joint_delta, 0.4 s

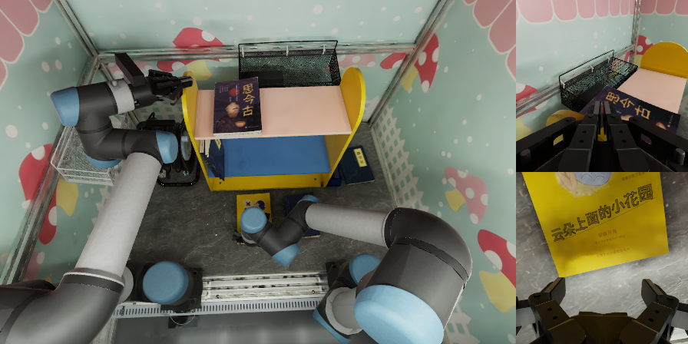R joints -134 -88 141 -144 -89 61, 142 46 45, -1 2 -100, -26 -97 -1, 85. L joints -187 -106 114 -164 -134 19, 466 212 553, 56 -77 -29, -81 -59 -1, 4. Camera -103 46 1075, 48 -3 -88, -4 -100 1

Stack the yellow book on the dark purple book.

R515471526502486360501 L500502502507502500499
